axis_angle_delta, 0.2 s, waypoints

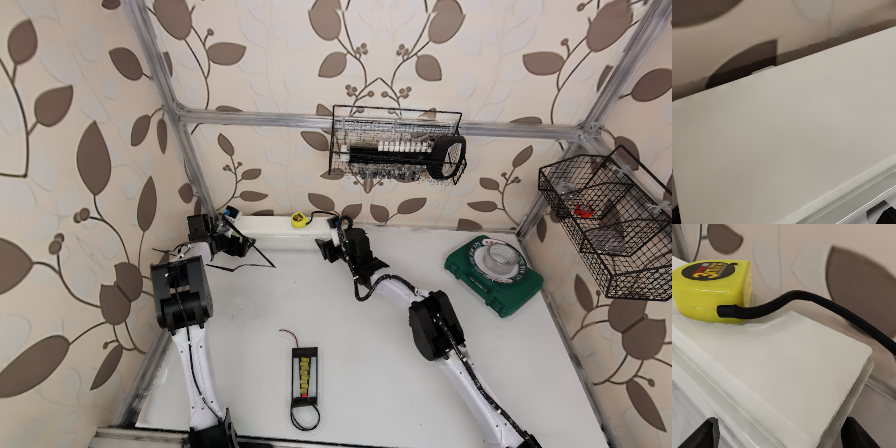R 615 133 67, 74 63 -25, 65 -76 2, 66. L 601 422 62, 76 -34 -56, -40 -92 1, 92. Camera -107 63 872, 70 4 -72, 6 -100 1

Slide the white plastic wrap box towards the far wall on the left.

right position: -1.4 0.4 0.1; rotation: 0.37 -0.21 0.90 4.4; gripper: 6.6
left position: -0.4 0.7 -0.2; rotation: -0.21 -0.19 -0.96 2.8; gripper: 9.2
